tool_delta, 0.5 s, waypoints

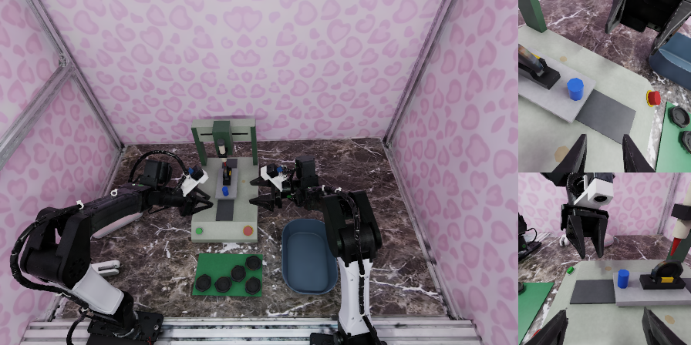R -44 762 528, -99 13 2, 3 2 100, 68. L -192 774 503, 79 57 21, 39 -21 -89, 35. Camera 898, -3 78 62, 100 3 0

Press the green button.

R500500500500500500501 L470513481549487471501
